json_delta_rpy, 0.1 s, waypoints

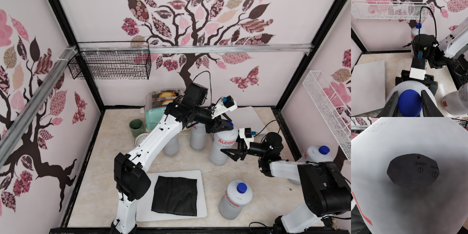R 326 -112 223, 26 97 1, 97 -26 0, 77. L 328 -108 347, -1 -90 -43, -100 2 0, 31. Camera -128 87 918, 66 1 -75, -1 -100 -2

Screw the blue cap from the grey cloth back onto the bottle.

{"right": {"position": {"x": -13.1, "y": 3.2, "z": -4.9}, "rotation": {"roll": -0.6, "pitch": 2.1, "yaw": 5.4}, "grip": 0.40}, "left": {"position": {"x": -9.4, "y": 2.0, "z": -3.2}, "rotation": {"roll": -0.2, "pitch": 0.9, "yaw": -5.1}, "grip": 0.00}}
